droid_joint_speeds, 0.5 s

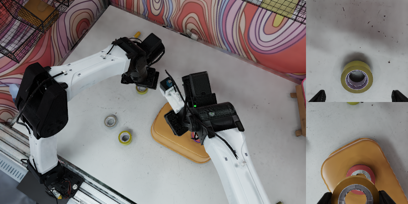R joints 40 115 104 -59 -11 -22, 339 19 149, 16 36 -92, 89 -45 -2, 53. L joints -16 120 96 -57 -5 -31, 426 198 59, 16 4 -99, 28 -96 0, 75. Camera 142 -12 742, 32 18 -93, 47 -88 -1

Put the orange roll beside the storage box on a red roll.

[0.00, 0.00, 0.00, 0.00, 0.00, 0.00, 0.53, 0.00, 0.00, 0.00, 0.00, -0.01, 0.00, 0.17]
